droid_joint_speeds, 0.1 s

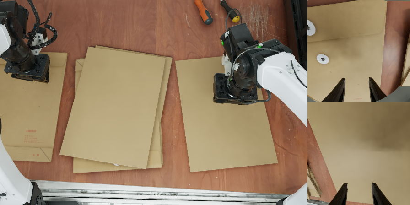R joints 22 101 72 -57 -8 21, 297 -164 81, 0 15 -99, 1 -99 -15, 40. L joints 7 116 85 -62 0 15, 361 348 54, -5 -1 -100, -13 -99 1, 41. Camera -1 -1 878, 34 3 -94, 2 -100 -2

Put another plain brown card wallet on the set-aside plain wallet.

[0.74, 0.52, 0.68, -0.16, 0.11, 0.92, 0.57, -0.48, -0.22, -0.29, 0.06, 0.07, -0.37, 0.57]
